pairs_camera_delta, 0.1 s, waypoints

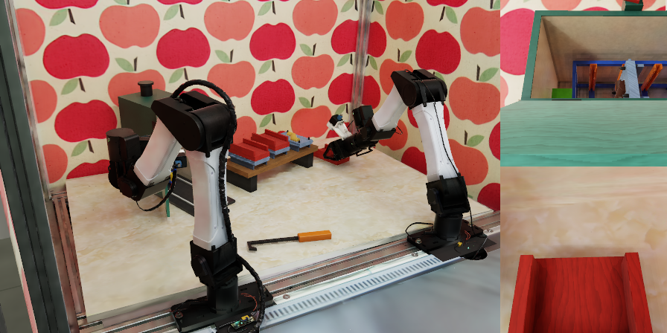R 287 -46 1626, -53 27 80, 76 -26 59, 64. L -253 -49 1179, 14 -39 91, 1 92 39, 50. Camera 632, 0 -92 -40

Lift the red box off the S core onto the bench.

R: position x=+3 y=+13 z=-1 rotation rx=+0.3 ry=-1.3 rz=-0.4 grip=-12 | L: grip=-3
